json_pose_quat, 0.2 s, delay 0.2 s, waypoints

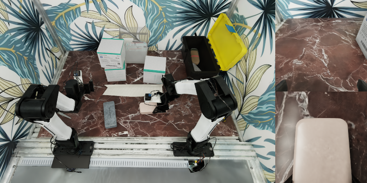R 238 -115 23, -5 56 -83, 100 8 -1, 67. L 381 312 84, 93 5 -35, 5 -100 -2, 95. Camera -200 -34 832, 56 2 -83, 1 -100 -1
{"right": {"position": [0.238, -0.115, 0.023], "rotation": [0.217, -0.650, -0.701, -0.197], "gripper": 0.067}, "left": {"position": [0.381, 0.312, 0.084], "rotation": [0.024, -0.822, -0.013, -0.568], "gripper": 0.095}}

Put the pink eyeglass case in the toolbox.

{"right": {"position": [0.227, -0.124, 0.043], "rotation": [0.217, -0.651, -0.702, -0.190], "gripper": 0.061}}
